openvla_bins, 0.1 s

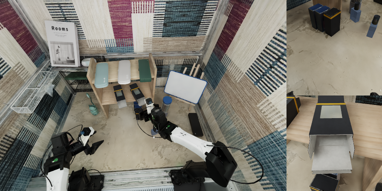R 15 79 801, -42 -46 78, 89 -35 28, 91. L -262 240 698, 64 -22 74, 71 55 -45, 74. Camera 900, 0 -64 -77

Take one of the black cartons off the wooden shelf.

125 125 133 128 127 127 254 128 128 128 128 128 128 208
